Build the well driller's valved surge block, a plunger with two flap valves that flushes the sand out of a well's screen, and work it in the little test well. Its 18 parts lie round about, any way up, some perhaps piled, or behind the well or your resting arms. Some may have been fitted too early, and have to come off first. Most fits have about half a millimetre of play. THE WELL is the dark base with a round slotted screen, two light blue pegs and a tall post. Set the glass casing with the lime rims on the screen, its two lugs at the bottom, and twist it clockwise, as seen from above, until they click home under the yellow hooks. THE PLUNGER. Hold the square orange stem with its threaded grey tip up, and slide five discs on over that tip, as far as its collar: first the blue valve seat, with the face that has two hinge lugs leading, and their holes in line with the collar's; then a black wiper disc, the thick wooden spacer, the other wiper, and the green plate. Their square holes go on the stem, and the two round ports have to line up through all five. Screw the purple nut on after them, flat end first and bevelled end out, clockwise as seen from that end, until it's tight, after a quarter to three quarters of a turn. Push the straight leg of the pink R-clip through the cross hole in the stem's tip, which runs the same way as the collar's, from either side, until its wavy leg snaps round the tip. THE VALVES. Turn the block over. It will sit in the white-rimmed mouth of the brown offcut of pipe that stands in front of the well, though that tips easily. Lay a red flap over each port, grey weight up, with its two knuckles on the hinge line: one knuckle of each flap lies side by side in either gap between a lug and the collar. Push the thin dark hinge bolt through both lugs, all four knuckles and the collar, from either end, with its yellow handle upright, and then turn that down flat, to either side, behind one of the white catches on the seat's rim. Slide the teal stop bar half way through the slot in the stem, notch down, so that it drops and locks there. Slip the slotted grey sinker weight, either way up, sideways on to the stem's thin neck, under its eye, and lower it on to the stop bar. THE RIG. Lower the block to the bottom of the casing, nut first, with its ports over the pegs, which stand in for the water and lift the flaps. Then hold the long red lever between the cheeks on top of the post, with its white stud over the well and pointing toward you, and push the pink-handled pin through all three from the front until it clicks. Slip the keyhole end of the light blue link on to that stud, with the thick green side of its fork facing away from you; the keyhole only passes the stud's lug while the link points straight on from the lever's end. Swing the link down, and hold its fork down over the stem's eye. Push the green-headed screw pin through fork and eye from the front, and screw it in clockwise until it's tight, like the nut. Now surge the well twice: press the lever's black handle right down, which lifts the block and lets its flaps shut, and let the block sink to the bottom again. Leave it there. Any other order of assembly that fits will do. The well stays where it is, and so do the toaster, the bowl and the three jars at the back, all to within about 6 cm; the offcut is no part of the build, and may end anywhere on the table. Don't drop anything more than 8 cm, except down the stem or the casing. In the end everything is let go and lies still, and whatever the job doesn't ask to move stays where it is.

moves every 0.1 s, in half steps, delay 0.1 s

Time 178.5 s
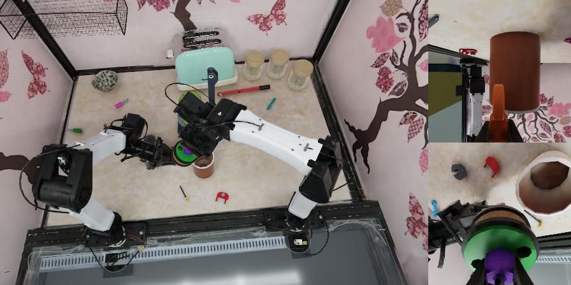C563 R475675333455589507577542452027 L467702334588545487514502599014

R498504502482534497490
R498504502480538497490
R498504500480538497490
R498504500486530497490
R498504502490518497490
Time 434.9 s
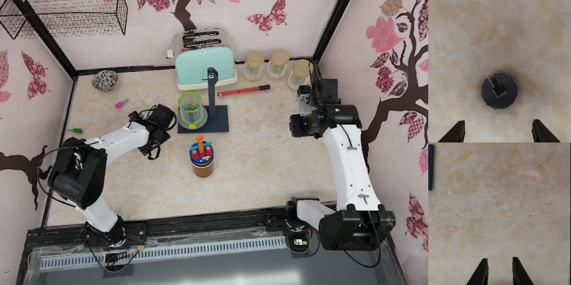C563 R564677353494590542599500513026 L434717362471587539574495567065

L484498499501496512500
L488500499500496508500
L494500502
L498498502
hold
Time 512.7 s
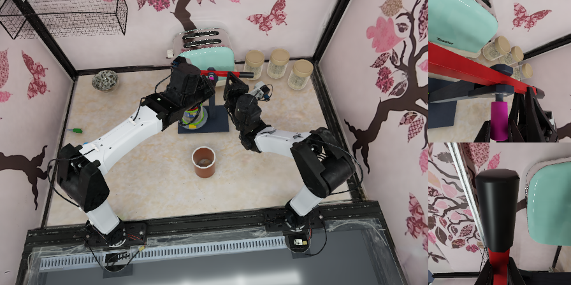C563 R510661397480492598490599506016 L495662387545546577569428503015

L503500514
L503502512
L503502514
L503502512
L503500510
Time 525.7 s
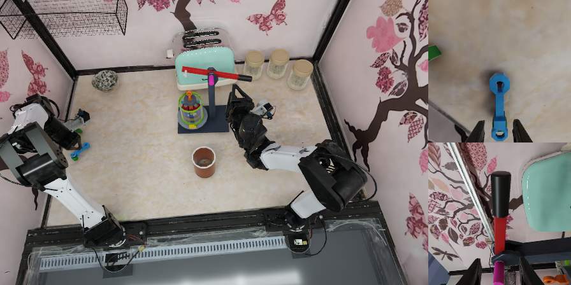C563 R513664384481490598478597506040 L362718358504600505586499449027

L498530498
L500528498
L500526498
L500526496
L502528496
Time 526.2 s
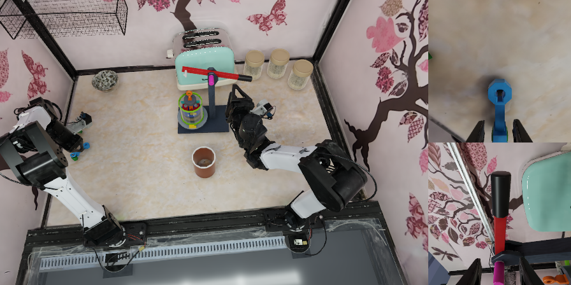C563 R513664384481490598478597506040 L362722358504600505586499449027

L502530494
L502526494
L502520496
L502514496
L502512496
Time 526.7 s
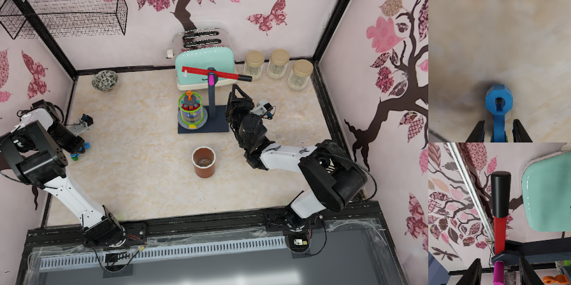C563 R513664384481490598478597506040 L362724358504600505586499449027

L502512494
L504512494
L502508494
L502504498500500498473
L500502500500500500473
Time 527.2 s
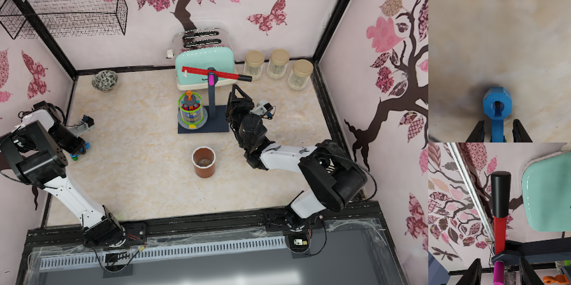C563 R513664384481490598478597506040 L362726357504600505586499449020

L500500500500500500487
L500500500500500500487
L500500498500500498487
hold
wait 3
L504500502
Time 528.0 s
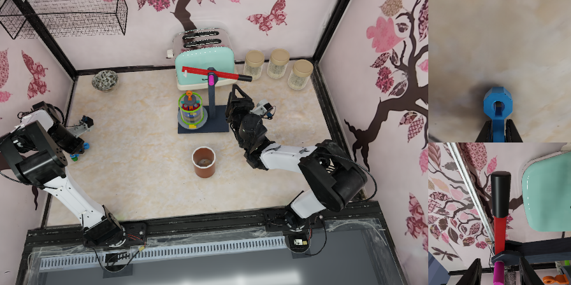C563 R513664384481490598478597506040 L362726357504600505586499449013

hold
L502500502
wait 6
R504506494496494492500 L504476502
R509512490491490483500 L504452502
R509514484489484477500 L520428509510506505490
R511508485489482475500 L531408514517512513490
R503510486491484477500 L531410512519512515490
R501520484489482475500 L537420516521514517490
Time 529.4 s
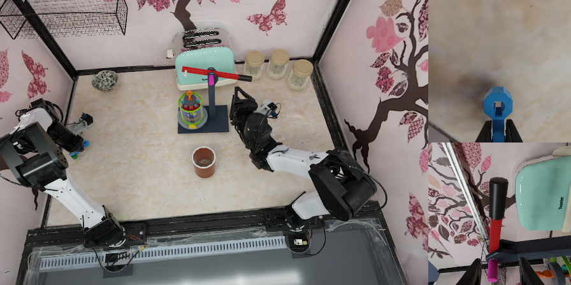C563 R515665382475498597488599499040 L366718358503599510584503446013

R503528482486480473500 L535440516523512517490
R509528478486478471500 L537454514523514517490
R511524477486478471500 L535450522527514520490
R516524473484476467500 L542434530535518524490
R522524469482474463500 L552426533538520528490
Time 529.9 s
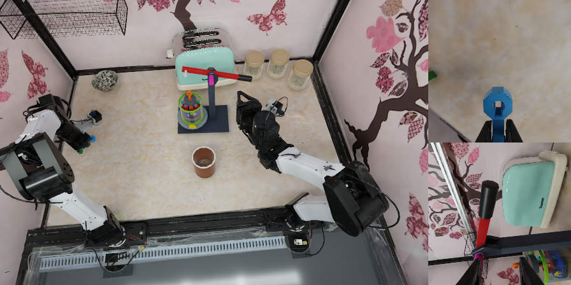C563 R518669379468509594502600491040 L374712359500598518579512440013

R520520473486476467500 L545430527535516526490
R522518471486476465500 L544428529534516528490
R520516471486474465500 L542430528536514528490
R517506475490476469500 L535438522533512526490
R519492475492476469500 L543432524537512526490
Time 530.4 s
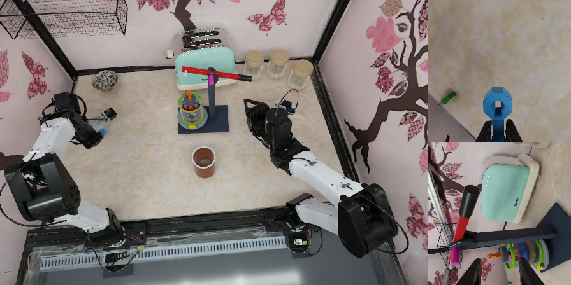C563 R525674375461528588525595481040 L389703363494593537565532431013

R519488475492474467500 L544426529538512528490
R519486477494476472500 L537432524537510526490
R521488475494476470500 L541426526539510526490
R524492471492474467500 L542422528543510526490
R521490475494478472500 L535428526539506524490
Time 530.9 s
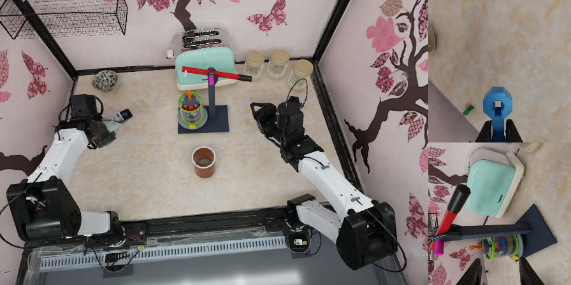C563 R531675371458540582542588479040 L400696365491586550552547429013

R523488475494476470500 L542422528543508522490
R526490473494474468500 L544418531545508523490
R523488475496478470500 L537422526543506520490
R525486475496476470500 L542416528545508521490
R526488473494476468500 L544412529547508521490
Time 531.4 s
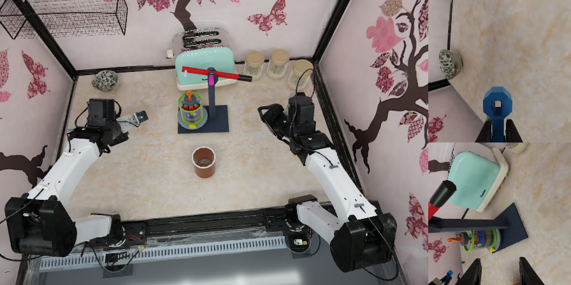C563 R537676368459553574560577478040 L413689367491576565536563431013

R525486477496478470500 L539416526545506519490
R525488475494476470500 L547412525547510517490
R528496474492474467500 L549408525549510517490
R525496477492478469500 L543412524545508515490
R525494477492476469500 L549406525547510515490
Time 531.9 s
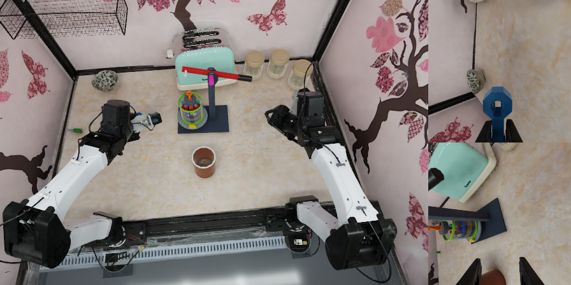C563 R543676364463565567576562482040 L426682370494563577520577439013

R527496478492476467500 L551400525551510513490
R529494482492478469500 L545404523549508511490
R531494480492478467500 L551400521549510511490
R535496478492478463500 L553394521551510511490
R535496480492480465500 L547400519548508509490
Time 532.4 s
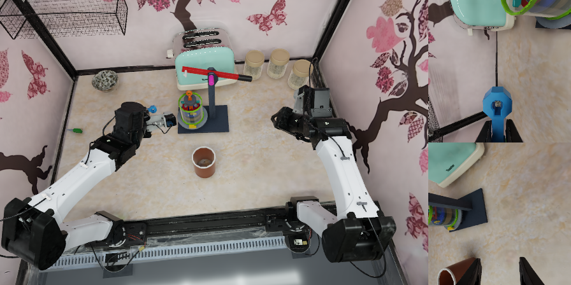C563 R549676360468575558588546489040 L439674373501549587505587451013

R537496482492480463500 L553402517548510509490
R541494482492480463500 L555406519548510509490
R537494484494482468500 L547412517546508509490
R539492484492480465500 L553408515546510509490
R539494482492480463500 L553404515548510509490
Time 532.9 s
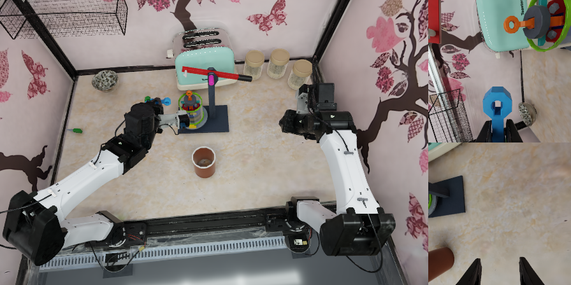C563 R555677357479584550596526497040 L453665375511532594490594469013

R535494486492482467500 L545410513544508507490
R533494486494482470500 L545414511542508506490
R529492488494484474500 L540414508538508506490
R527490492495484476500 L540416508536508504490
R522490493497486480500 L536418506532508502490
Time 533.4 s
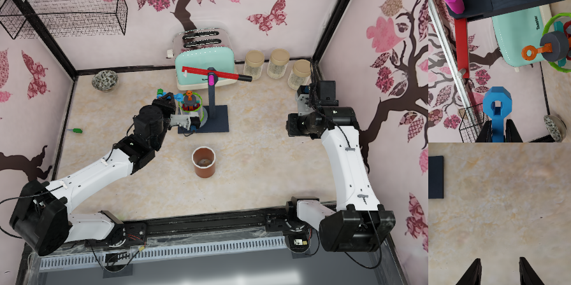C563 R561678354489589544599508508040 L463661377520521596476596483013

R516490495499490484500 L524418505530504496490
R512490499499494490500 L513420513527502492490
R506488500 L505424518525498489490
R504486502 L503428522521498489490
R502486502 L499430522521496487490
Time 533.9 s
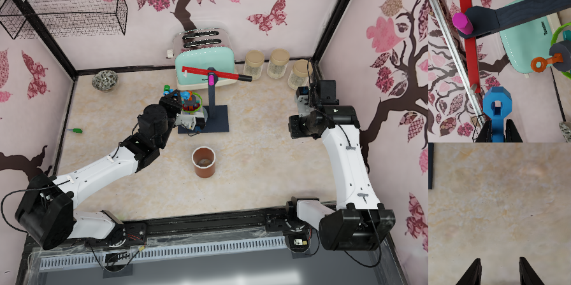C563 R563679353494591541599501513040 L469659378524518595469595490013

R502486502 L495432522521494487490
R502490502 L495432522519494487490
R500496502 L495434520519494487490
R500500500 L493432514519494487490
L491434510519494487490
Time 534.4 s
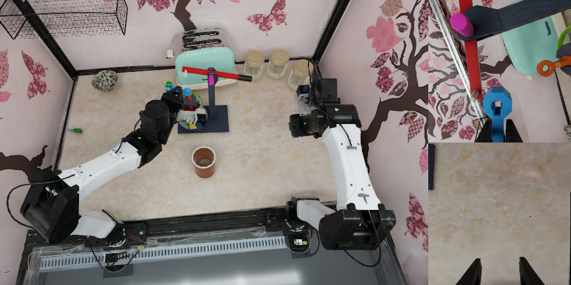C563 R563677353494591542599500513040 L469659382524517595468594491013

L492436506519494487490
L492436506519494485490
L490436505519494485490
L490436505517494485490
L490442505515494487490
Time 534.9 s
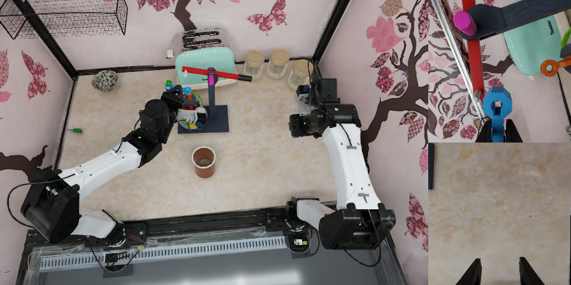C563 R563677353494591542599500513040 L469658382524515596469595493013

L492454502513496489490
L494472500508496492490
L494486498504496496490
L494492498
L496496496
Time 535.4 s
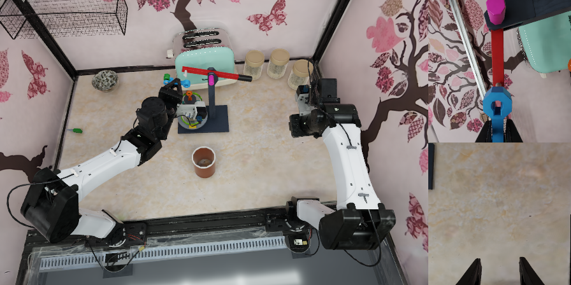C563 R563677353494591542599500513040 L469651383523508597473596498013

L498496496
L498498496
hold
L502504498
L502506500
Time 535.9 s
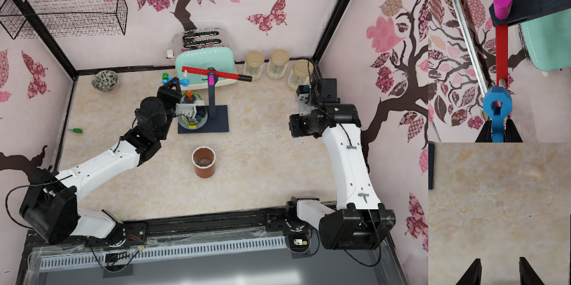C563 R563677353494591542599500513040 L468650383523507597474597499013

L502508500
L502506500
L502508500
L502508500
L502506506
L499508512
L499506514
L499506520
L501506522
L503508520
L505510516
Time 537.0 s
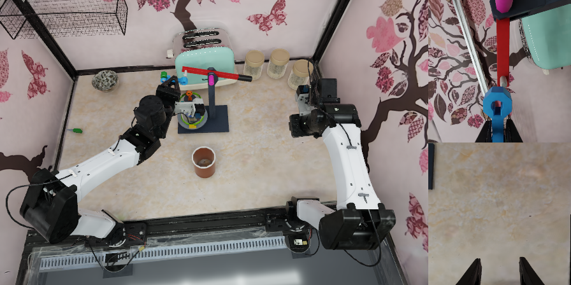C563 R563677353494591542599500513040 L467649384521507597475597499013

L505510512
L505510512
L505510512
L505510512
L506508508
L504504504
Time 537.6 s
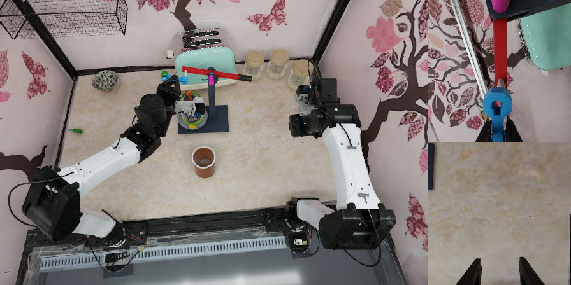C563 R563677353494591542599500513040 L468651385522508597474597498013

hold
hold
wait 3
L500504504
L500504506
L499504510
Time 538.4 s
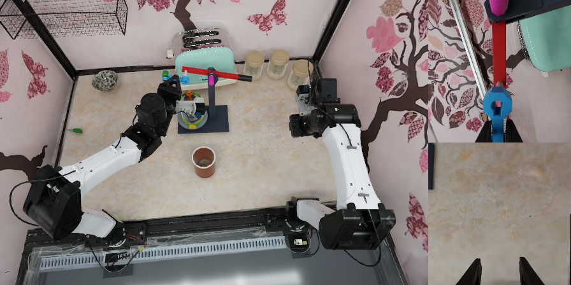C563 R563677353494591542599500513040 L468651386522508597474597498013

L501502510
L502498506
L502496502
L502494500
L500494500
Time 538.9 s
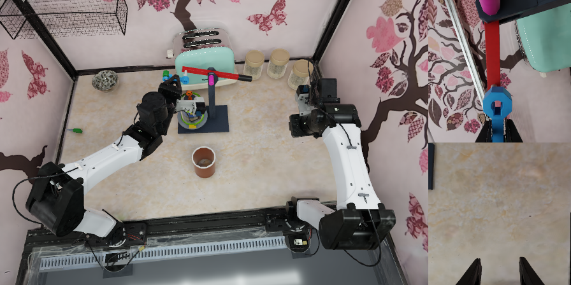C563 R563677353494591542599500513040 L468652387522509597473596497013

L500492500
L500494500
L500494500
L500494500
L500494500
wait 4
L500498502
L500498506
L499500510
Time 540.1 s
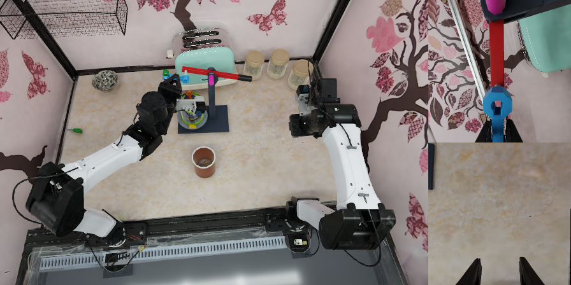C563 R563677353494591542599500513040 L468651388522508597474597498013

L501504512
L501506512
L501506512
L500504508
L500502504
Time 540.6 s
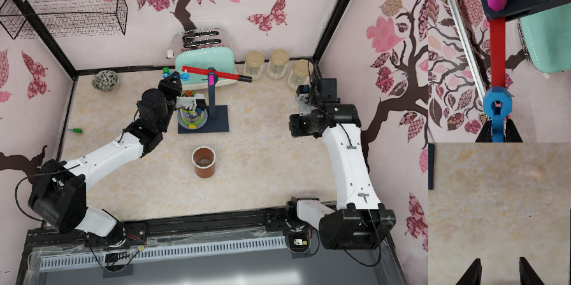C563 R563677353494591542599500513040 L468651390522508597474597498013

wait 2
L500502506
L500502508
L499502512
L499502512
L500502508
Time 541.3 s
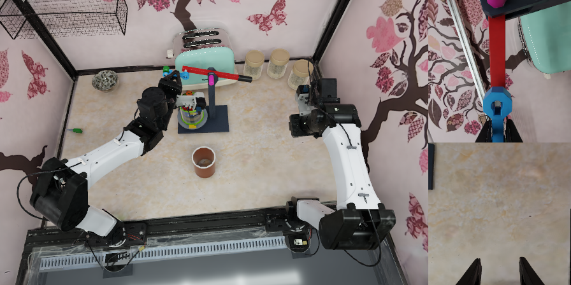C563 R563677353494591542599500513040 L468651391522508597474597498013

L500502504
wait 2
L500502506
L499502510
L499502512
L499502512
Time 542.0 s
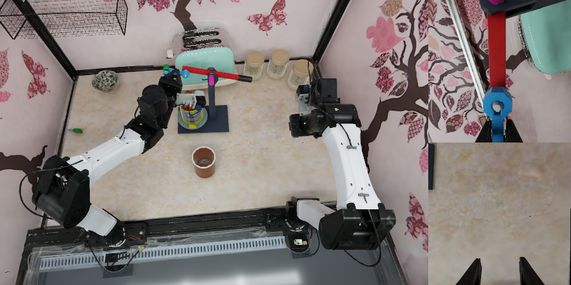C563 R563677353494591542599500513040 L468651393522508597474597498013

L499502512
L499502512
L500502508
L500502504
hold
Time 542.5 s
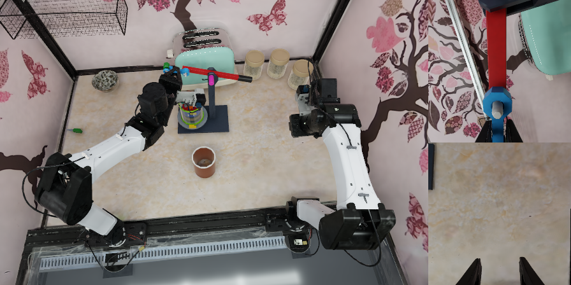C563 R563677353494591542599500513040 L468651395522508597474597498013

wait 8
L498502498501502486490
L496502498504502470490
L496502496505502456490
L496502494509502448490
L496502494507502444490
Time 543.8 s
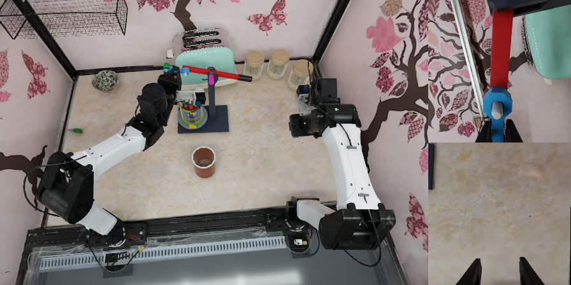C563 R563677353494591542599500513040 L468652395524505597484599499013

L496502494507502442490
L496504494507502442490
L496504492507502442490
L498506492507502442490
L499506490505502442490
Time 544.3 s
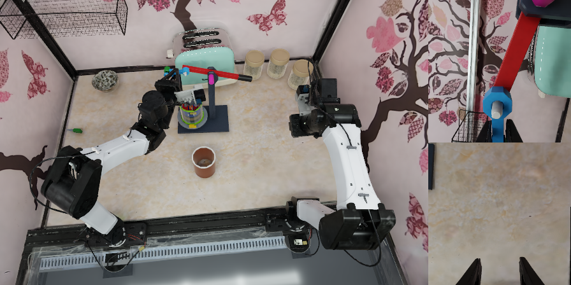C563 R563677353494591542599500513040 L467654396524495597514599501013

L501506488505502442490
L501506488505502444490
L503508488503500444490
L503508486503500444490
L503508486503500444490
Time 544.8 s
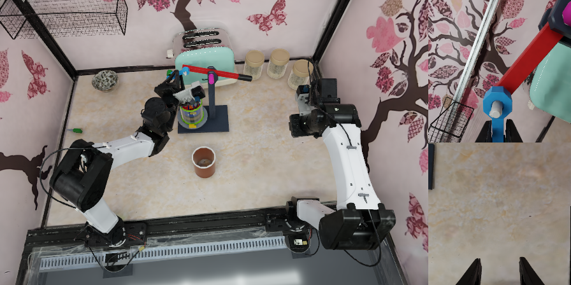C563 R563677353494591542599500513040 L467656396522486597543590503013

L503510486503502444490
L505510486503502444490
L505510486503502444490
L505510486503502446490
L507508488503502446490
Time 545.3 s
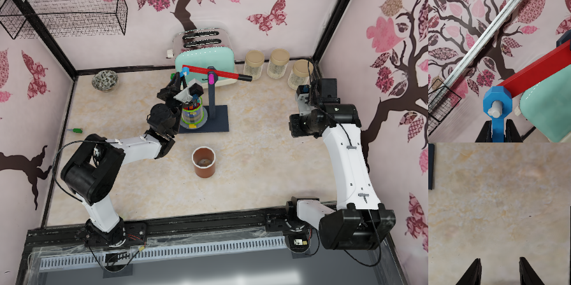C563 R563677353494591542599500513040 L468658396515478596569572505013

L507508488501502446490
L507508490501502448490
L506508494501502448490
L508506496501502448490
L510506495501502448490
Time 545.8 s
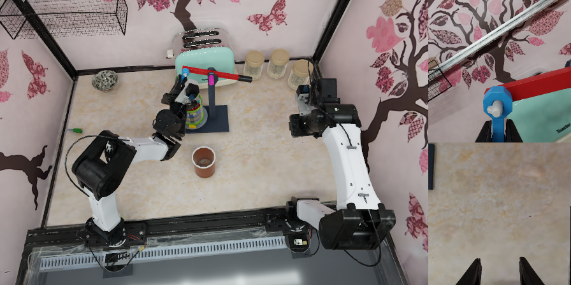C563 R563677353494591542599500513040 L470660395509472596588548506013

L508506496499500448490
L510504497499500448490
L510504497499500448490
L512504497501502450490
L512502497501504450490
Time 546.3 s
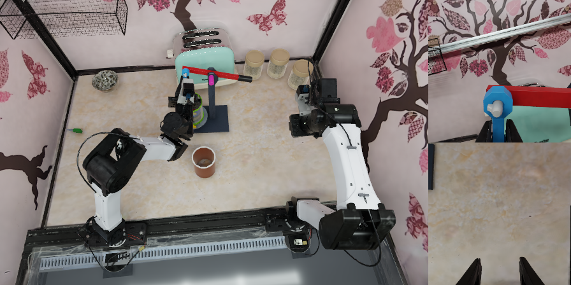C563 R563677353494591542599500513040 L472661395499469595599515506013

L510502497500504464490
L506502496499502478490
L504502496499502490519
L502502496498500496519
L502502496498500498517
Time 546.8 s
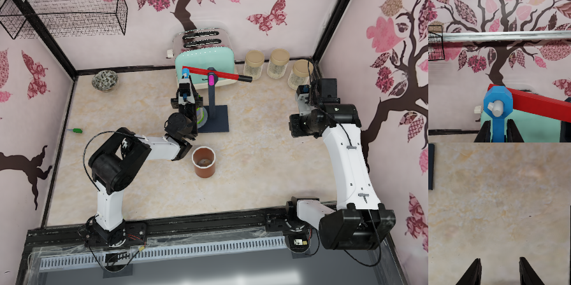C563 R563677353494591542599500513040 L473661395495468595600500505022

L502508496
L502510496
L502510496
L502510496
L503514480
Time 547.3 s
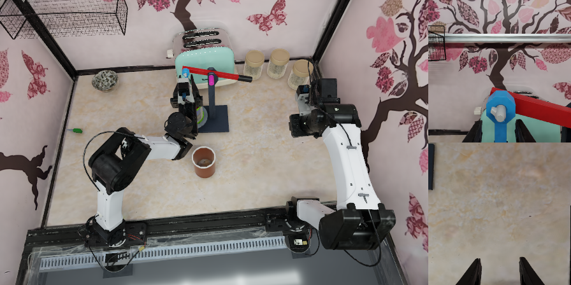C563 R563677353494591542599500513040 L472660395494467594600499506031

L500516464496500502500
L500510468
L498494464
L494478464508498494500
L490476461508498494500
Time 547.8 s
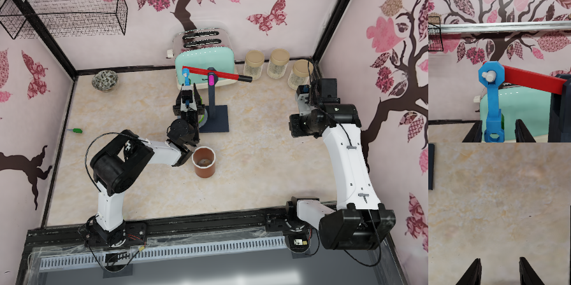C563 R563677353494591542599500513040 L474667391496472596600502505031

L490472471508498494500
L494468474508498494500
L493468476508498496500
L494474472506498498500
L494476472506500498500
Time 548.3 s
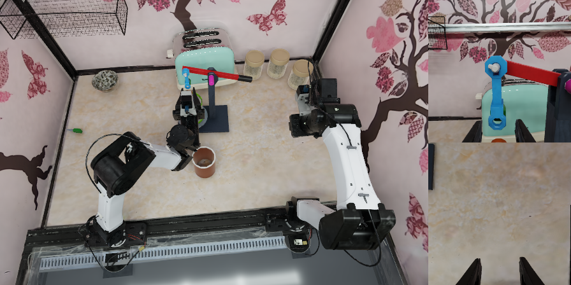C563 R563677353494591542599500513040 L474668387495472596600501506031

L494476472506500498500
L493474476506500498500
L493472482506498496500
L493470486506498496500
L493470490506498496500
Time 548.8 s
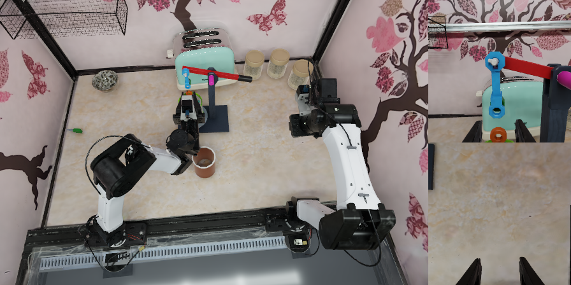C563 R563677353494591542599500513040 L474669384495472596600501505031

L492470492506500498500
L492470492508500498500
L494474492506500498500
L498486494
hold
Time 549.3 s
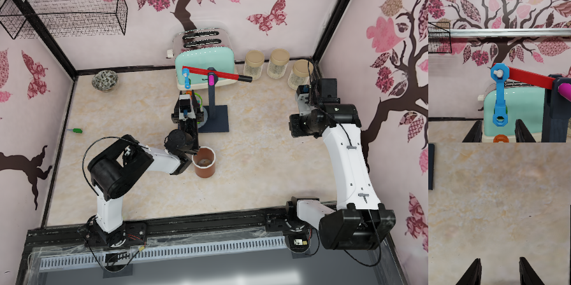C563 R563677353494591542599500513040 L473665383494469595600499506031

hold
L502504500
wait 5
R494498506504504508500 L482512501496494498495
R487496513507508516500 L460522500492486494495
R479494519509510523500 L440530501489480489500
